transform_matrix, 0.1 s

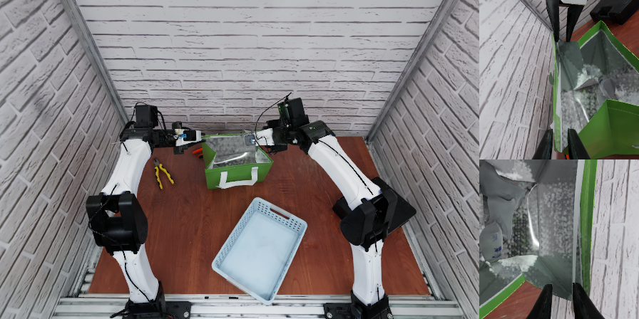R 501 -20 266, 57 49 -66, 69 14 71, 18. L 479 190 282, 38 -86 -35, -75 -7 -65, 14. Camera -103 59 886, 63 0 -78, 1 -100 1
right matrix: -0.440 0.693 0.571 0.501 0.860 0.142 0.491 -0.020 0.259 0.707 -0.658 0.266; gripper: 0.018
left matrix: -0.535 -0.754 0.380 0.479 -0.512 -0.069 -0.856 0.190 0.672 -0.653 -0.349 0.282; gripper: 0.014

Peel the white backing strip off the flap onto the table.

right matrix: -0.432 0.699 0.570 0.500 0.864 0.141 0.483 -0.022 0.257 0.701 -0.665 0.264
left matrix: -0.537 -0.753 0.380 0.472 -0.512 -0.067 -0.856 0.186 0.670 -0.655 -0.349 0.290; gripper: 0.015
